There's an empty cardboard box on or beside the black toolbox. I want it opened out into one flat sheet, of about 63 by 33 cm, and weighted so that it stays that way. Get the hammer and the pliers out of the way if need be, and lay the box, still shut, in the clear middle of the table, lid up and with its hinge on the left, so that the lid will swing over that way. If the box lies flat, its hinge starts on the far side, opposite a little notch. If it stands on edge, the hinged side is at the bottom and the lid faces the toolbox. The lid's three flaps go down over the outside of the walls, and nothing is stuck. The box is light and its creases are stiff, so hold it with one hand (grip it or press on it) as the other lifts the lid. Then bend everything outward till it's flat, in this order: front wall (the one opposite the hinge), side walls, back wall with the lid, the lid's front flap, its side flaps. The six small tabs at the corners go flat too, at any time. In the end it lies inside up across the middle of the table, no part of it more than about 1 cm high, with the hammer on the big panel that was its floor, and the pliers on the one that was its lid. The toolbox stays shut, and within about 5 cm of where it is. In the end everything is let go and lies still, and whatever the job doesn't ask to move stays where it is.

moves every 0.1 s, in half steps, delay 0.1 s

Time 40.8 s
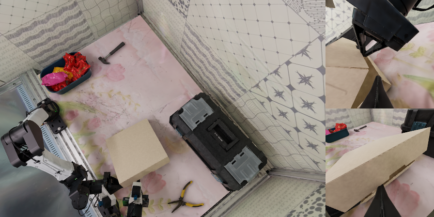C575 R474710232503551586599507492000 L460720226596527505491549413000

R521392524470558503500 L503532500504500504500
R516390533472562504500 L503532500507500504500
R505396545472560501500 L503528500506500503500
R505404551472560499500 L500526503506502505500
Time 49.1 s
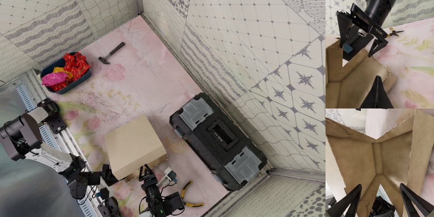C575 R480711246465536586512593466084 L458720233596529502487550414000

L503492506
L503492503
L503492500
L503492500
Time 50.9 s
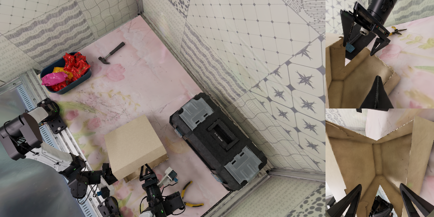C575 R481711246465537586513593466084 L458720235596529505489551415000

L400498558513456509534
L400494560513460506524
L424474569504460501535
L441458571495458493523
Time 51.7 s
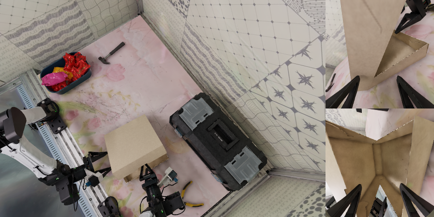C575 R481711246465537586513593466084 L439716251586533540516556419081

R503512500 L516474528484474485506
R501516499 L531498520479482481500
R500518497 L532512524475486480500
R498522496 L528514520469486475500
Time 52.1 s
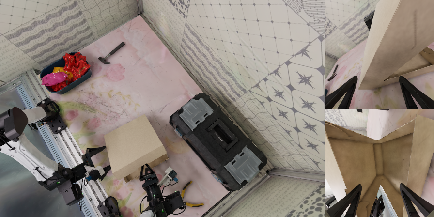C575 R481711247465534587512594468084 L440710256581533549531548418092

R498522496496500496500 L523506507463486472500
R500522494494500497500 L520496496456486468500
R500522494493500496500 L515480486447490463500
R498522493493502496500 L510472482440492462500
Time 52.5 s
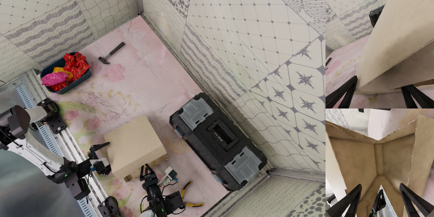C575 R481711247465533588512595470084 L444714261579532552542534416092

R498522493491502495500 L504452487434496460500
R498522493490502496500 L504438487427500458500
R500520494490502496500 L501430490418500453500
R501520493489502498500 L502424489415502451500
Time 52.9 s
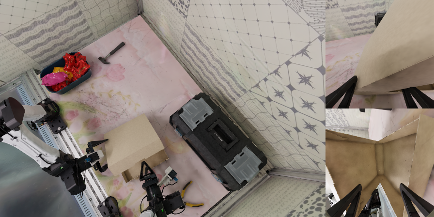C575 R481711247465532588512595471084 L443710264582531547547508412092

R501520493489502498500 L501426493417502452500
R498520493489502498500 L500428494417502452500
R500520494489502498500 L497434497420502455500
R500518494489500498500 L496438502424502456500
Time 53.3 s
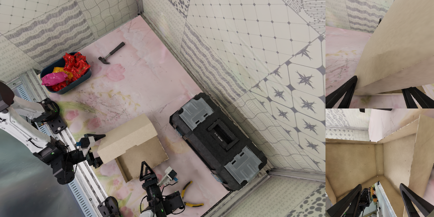C575 R481711247465531588512595471084 L440704269587530539546475415092

R497518492489500501500 L493452505446504467500
R495516490487500502500 L490462508465506476500
R497506492489500501500 L495468493489508488500
R500496494490500499500 L498472482508512497500
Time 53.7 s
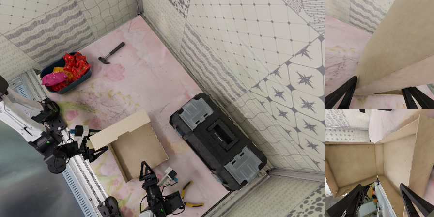C575 R481711247465532588512595471084 L437700274590526533542454422092

R500498494490500499500 L502478477511510499500
R500498494491500498500 L502482477507508501500
R498496496 L503482481500506497500
R498496496 L503480481498506496500
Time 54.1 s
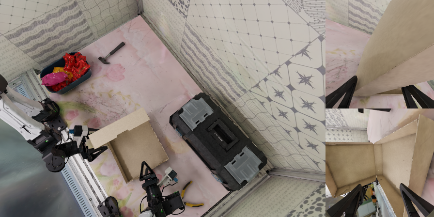C575 R481711247466534587514594468084 L437700274591526533541459419092

R497496497 L503480481497506494500
R497496497 L505480480496506496500
R497496497 L503482481494504495500
R497496497 L503484484494504495500
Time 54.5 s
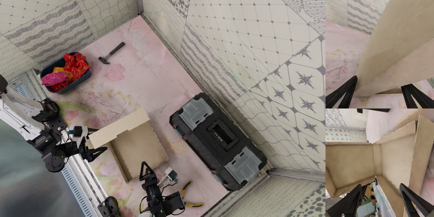C575 R481712246466536587514593467084 L437699273591525532540460418092

R496494499 L502488489496502496500
R497494500 L502492491
R497494500 L503494494
R499496501 L503496497
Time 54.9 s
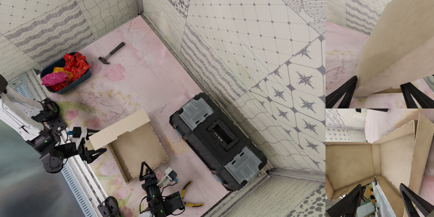C575 R481712246466538586515593465084 L437698272592525531539459418092

R499496501
R499496501
R499496501
R499496501
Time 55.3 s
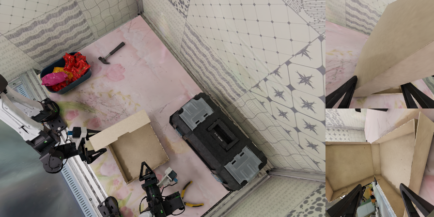C575 R481712246466538586514592465084 L437697272592524531538458418092

R499496501
R501496501
R501496501
R510508498480500477487 L472488475523508507500
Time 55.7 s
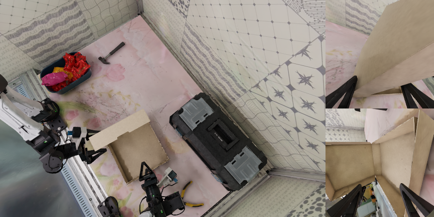C575 R481712246466538586514593465084 L437697272592524531538457418092

R518518492458502454487 L443476446545516513500
R524508495451500435479 L466490418562528512474
R533496500454500426486 L504518418573534512474
R541494505458500424479 L536560433589534515463
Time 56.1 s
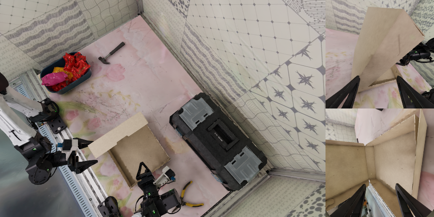C575 R479713245472557577532581451062 L432693259595523521527470409074

R550492510462500423486 L547578427596538519477
R552494514468500422481 L551576419593544519465
R555494517470502422488 L552568412589546518477
R553494518475502423483 L558564418586548518474
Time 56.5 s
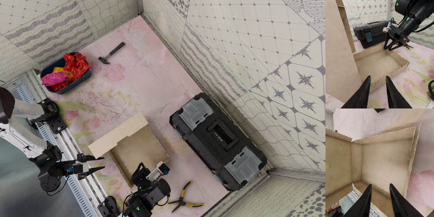C575 R479715245490579561558555440036 L438705247596524513510516402028

R555494520476504425489 L563566425586550518486
R552494520478504426483 L575558447576540514485
R549496520478506429488 L584550463563532511494
R536494532488500435483 L566550489537518507500
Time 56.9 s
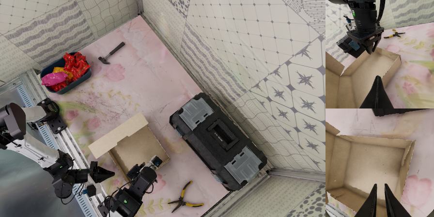C575 R480717247509587549573527438018 L447712237596528504490548413000

R522492547496496442489 L544552508519508503500
R516512542502494462500 L516558512510502504500
R514528532506494478500 L503560511509502505500
R517534508505490488500 L498548509506502505500
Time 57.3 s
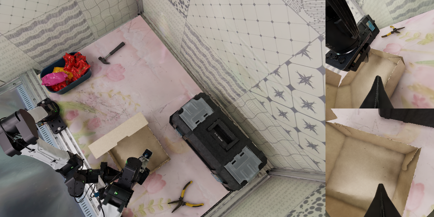C575 R478721250526587541582502443000 L456718236596529503484559421000

R518528495505482491500 L498534509504500504500
R547506472512486489500 L499528510
R573490452519494488500 L498528511504500504500
R579486458522500485500 L498528511504500504500
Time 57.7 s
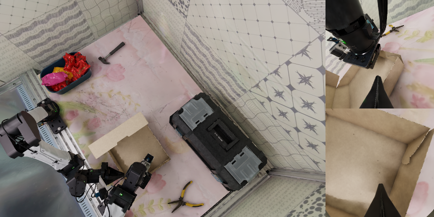C575 R481729242524589538583500445000 L457719236595530503484560422000

R566494471519500482500 L498528511504500504500
R543510491512496484500 L498528511506500505500
R534514501509498487500 L495526512506500505500
R530512508509498487500 L495526512506500505500
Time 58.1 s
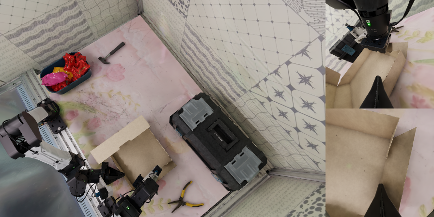C575 R488731234529586541581501441000 L457720236596529502484559421000

R527518506506500487500 L495524512507500507500
R519528493501502490500 L495524512507500507500
R512538484495504493500 L496524510509500508500
R492550458483506504500 L495524512509500508500
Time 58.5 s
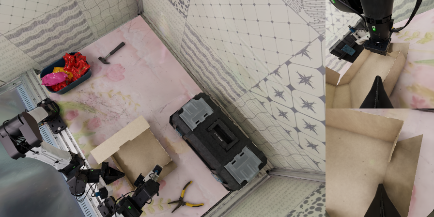C575 R489733236529583548583504444000 L457720236596528502484558420000

R474562436471510514500 L495522509509498508500
R503504452478522507500 L495522509507498507500
R531454469483532498500 L496520510507498507500
R527426535501532487500 L495504509507500507500
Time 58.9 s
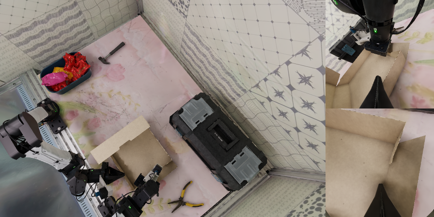C575 R489733236528583548582505443000 L457720236596528502484558420000

R524404613521528471500 L495488509507500507500
R507432657525512472500 L495490509507498507500
R513462659524510479500 L495490509507498507500
R530470610522516482500 L496490507506498503500
